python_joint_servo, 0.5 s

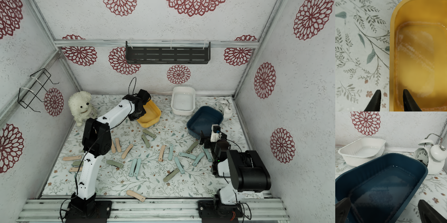R joints -2 92 11 64 -4 -1, 361 -304 102, 98 3 -21, 4 -100 1, 95. L joints -26 135 120 -60 -26 -58, 496 139 86, 40 24 -88, 57 -82 3, 30. Camera -125 -53 879, 64 -1 -77, -1 -100 1
right.servo_j([-0.041, 1.602, 0.192, 1.120, -0.077, -0.010])
right.gripper.move(0.095)
left.servo_j([-0.448, 2.360, 2.088, -1.040, -0.446, -1.008])
left.gripper.move(0.030)

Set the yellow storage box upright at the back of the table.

left.servo_j([-0.435, 2.311, 2.034, -0.971, -0.439, -0.987])
